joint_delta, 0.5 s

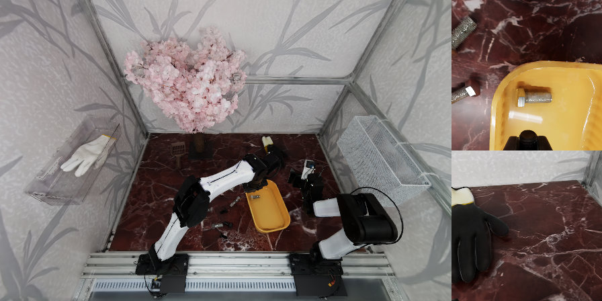R joints 2 91 20 52 11 2, 385 -326 103, 93 -17 -34, -17 -99 2, 92. L joints -55 125 114 -67 -9 -71, 292 -69 123, 24 -7 -97, 28 -95 14, 11. Camera -115 61 880, 63 -1 -77, 0 -100 1

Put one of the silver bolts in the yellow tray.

L473584535618513506489
